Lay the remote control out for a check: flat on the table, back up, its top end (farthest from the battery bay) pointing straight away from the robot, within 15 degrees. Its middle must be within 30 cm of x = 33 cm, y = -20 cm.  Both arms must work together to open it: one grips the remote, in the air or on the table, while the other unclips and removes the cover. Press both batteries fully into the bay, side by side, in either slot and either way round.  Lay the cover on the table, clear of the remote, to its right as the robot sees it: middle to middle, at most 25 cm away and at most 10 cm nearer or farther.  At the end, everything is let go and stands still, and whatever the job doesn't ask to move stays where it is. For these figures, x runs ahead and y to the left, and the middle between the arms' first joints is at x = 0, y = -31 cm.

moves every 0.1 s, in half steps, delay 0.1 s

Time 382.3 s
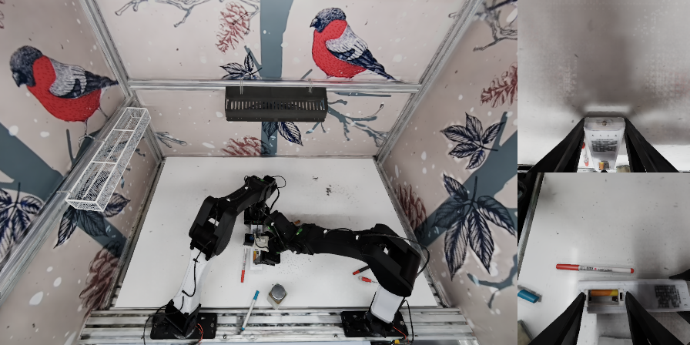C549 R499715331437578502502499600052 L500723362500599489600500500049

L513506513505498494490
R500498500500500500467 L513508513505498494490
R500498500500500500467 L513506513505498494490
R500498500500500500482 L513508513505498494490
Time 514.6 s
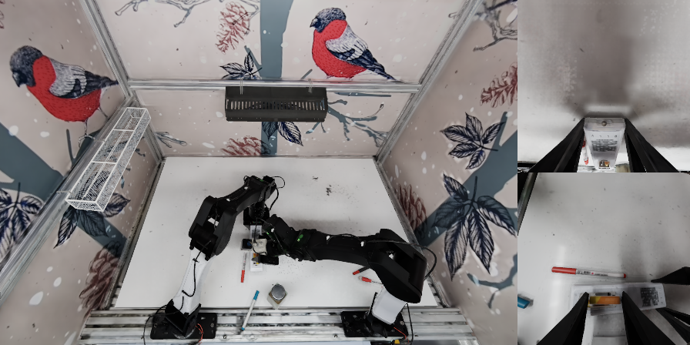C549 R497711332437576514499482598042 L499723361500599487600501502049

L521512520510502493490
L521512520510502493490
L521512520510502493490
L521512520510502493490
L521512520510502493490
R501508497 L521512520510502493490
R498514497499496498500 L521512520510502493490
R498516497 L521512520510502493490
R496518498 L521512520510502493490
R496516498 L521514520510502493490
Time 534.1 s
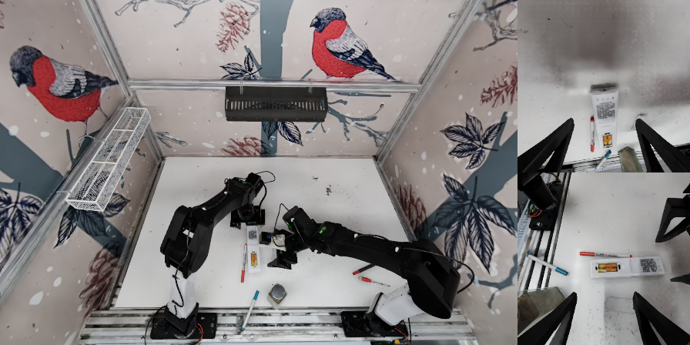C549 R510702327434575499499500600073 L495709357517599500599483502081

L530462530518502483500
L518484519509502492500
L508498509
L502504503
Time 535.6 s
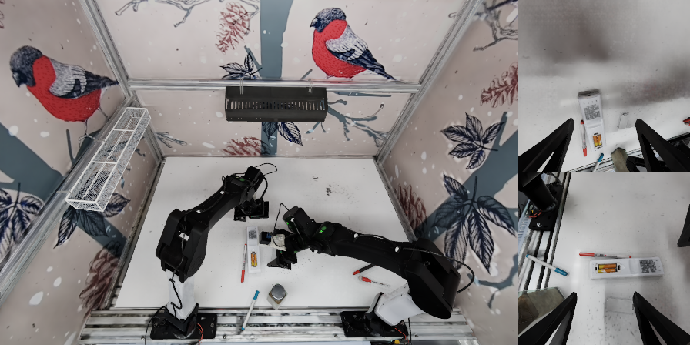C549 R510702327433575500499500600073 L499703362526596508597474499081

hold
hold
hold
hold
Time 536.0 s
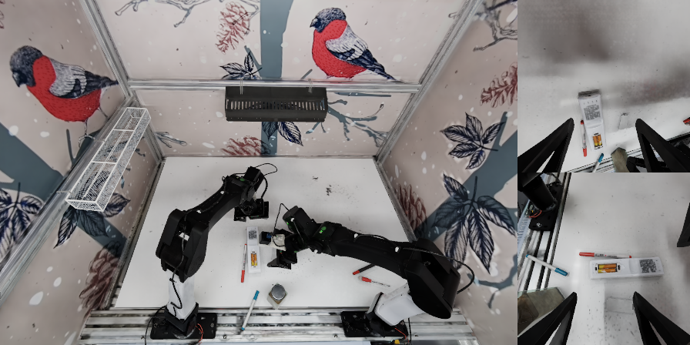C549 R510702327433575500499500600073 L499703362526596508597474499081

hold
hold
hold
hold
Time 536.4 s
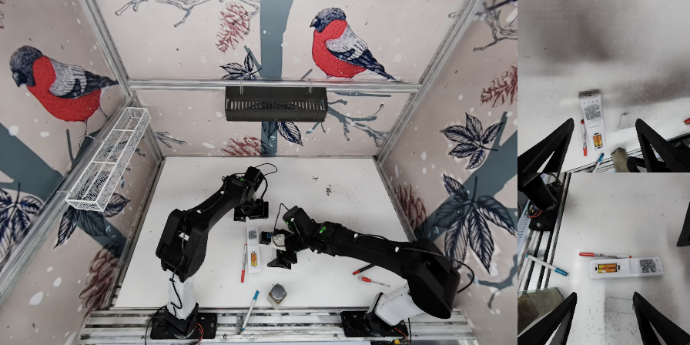C549 R510702327433575500499500600073 L499703362525596508597475499081

hold
hold
hold
hold
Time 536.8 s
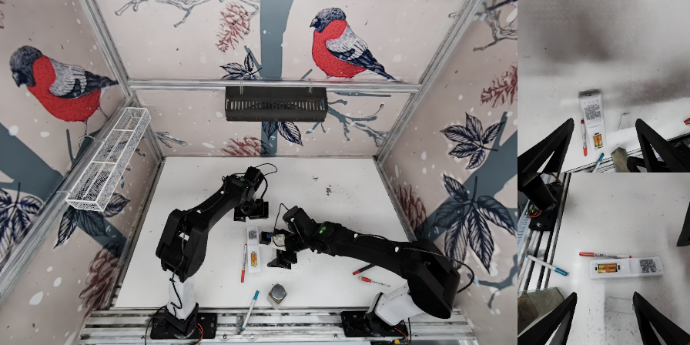C549 R510702327433575500499500600073 L499703362525596508597475499081

done
